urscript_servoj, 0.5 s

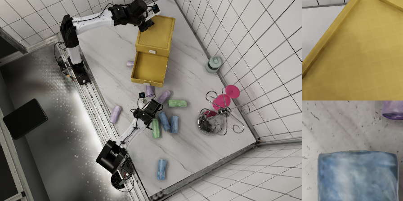R joints 27 85 51 -39 -17 -43, 243 -121 74, 10 39 -91, 96 -28 -2, 34. L joints -5 101 93 -39 0 0, 486 264 236, 68 -6 -73, -9 -100 0, 0. Camera 163 -364 1391, 10 20 -97, 89 -45 0
servoj([0.4652, 1.4861, 0.8834, -0.6824, -0.3050, -0.7560]) # right
rq_move(163) # right
servoj([-0.0916, 1.7545, 1.6168, -0.6754, -0.0038, 0.0000]) # left
rq_move(255) # left

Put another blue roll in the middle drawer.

servoj([0.4861, 1.4752, 0.9404, -0.6977, -0.3158, -0.8187]) # right
rq_move(216) # right
servoj([-0.0947, 1.7635, 1.6160, -0.7010, -0.0161, -0.0049]) # left
